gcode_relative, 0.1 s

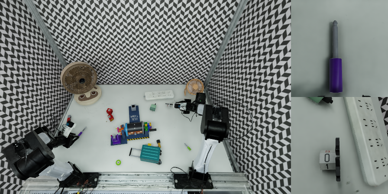R 473 -282 69, 56 64 -53, 75 -11 65, 22. L 241 406 39, 57 -31 -76, -45 -89 2, 31. Camera -114 -60 871, 64 1 -77, 1 -100 -1

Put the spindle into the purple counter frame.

T1 G91 G1 X0.0 Y0.0 Z0.0 A0.0 B0.0 C0.0 S23.0
T2 G91 G1 X2.4 Y-0.7 Z-3.0 A-0.1 B-0.1 C0.3 S29.7
